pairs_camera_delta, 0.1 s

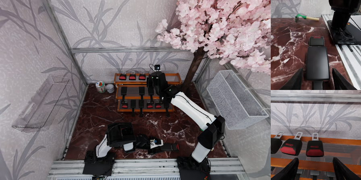R 128 -79 797, -5 -44 89, 100 -6 3, 72. L 178 397 808, 94 22 25, -1 77 -64, 57. Camera 905, -1 -63 -77

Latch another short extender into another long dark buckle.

R: grip=-1 | L: position x=-2 y=+1 z=+1 rotation rx=-0.2 ry=-0.6 rz=+0.5
